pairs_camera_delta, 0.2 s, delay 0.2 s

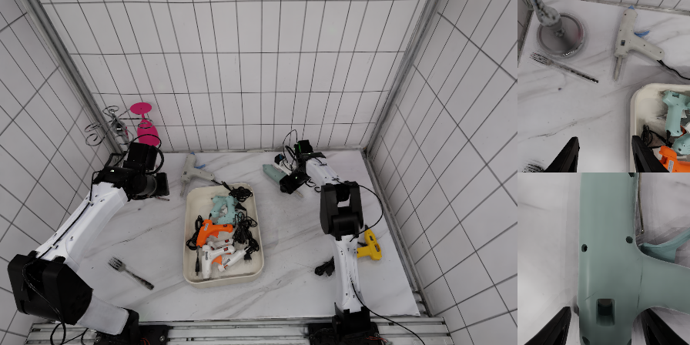R 123 51 1099, -29 37 88, 72 -53 45, 67. L -324 49 849, -10 12 99, 98 -14 12, 51. Camera 891, -1 -65 -76

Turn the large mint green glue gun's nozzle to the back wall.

R: position x=-1 y=+2 z=+2 rotation rx=-0.2 ry=+0.2 rz=+0.5 grip=+1 | L: position x=+0 y=+0 z=+0 grip=+1
